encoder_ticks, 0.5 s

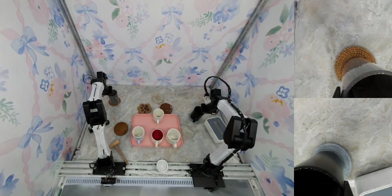R joints -10 99 75 -46 -2 -6, 385 -365 110, 32 -2 -95, -6 -100 0, 6. L joints 12 131 122 -56 2 4, 537 407 122, 41 5 -91, 11 -99 0, 8. Camera -133 79 902, 63 0 -78, 1 -100 1
1938,3175,2896,1521,2024,1978,6,2180,3536,3431,1411,2074,2097,8

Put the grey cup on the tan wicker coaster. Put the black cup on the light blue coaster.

1937,3171,2896,1517,2024,1978,0,2180,3527,3424,1423,2073,2099,0
